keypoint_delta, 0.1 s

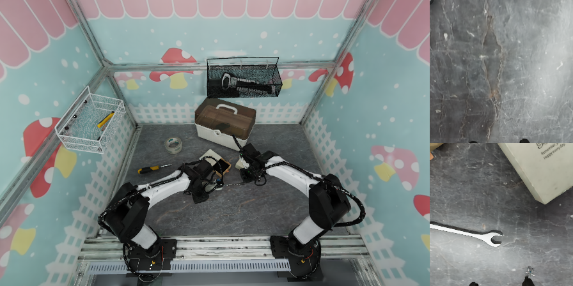R 166 805 418, -10 97 21, 95 3 31, 27. L -52 833 329, 19 98 3, 30 -3 -95, 26. Camera 887, 0 78 62, 100 -1 0

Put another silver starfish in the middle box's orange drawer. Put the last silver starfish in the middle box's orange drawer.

R508505504514505482525502473 L504482473495502503489499510
